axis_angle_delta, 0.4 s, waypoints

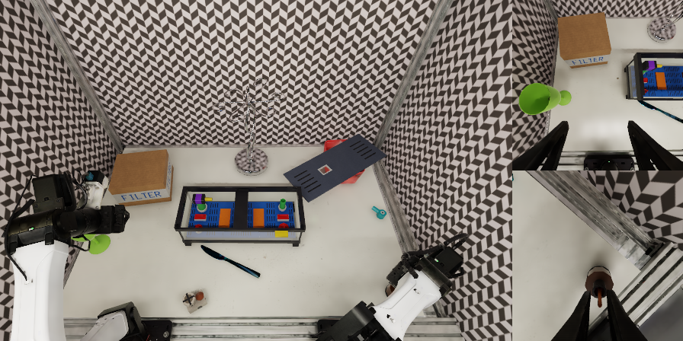R 112 -457 81, 23 -25 -94, -76 -65 -1, 23. L 236 348 266, 58 0 -82, 0 -100 0, 77. Camera -119 -37 889, 63 0 -78, 0 -100 -1

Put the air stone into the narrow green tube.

right position: -0.2 0.2 -0.4; rotation: -0.37 0.26 -0.89 0.9; gripper: 2.3
left position: 0.0 0.0 0.0; rotation: 0.32 -0.95 -0.04 0.1; gripper: 7.6
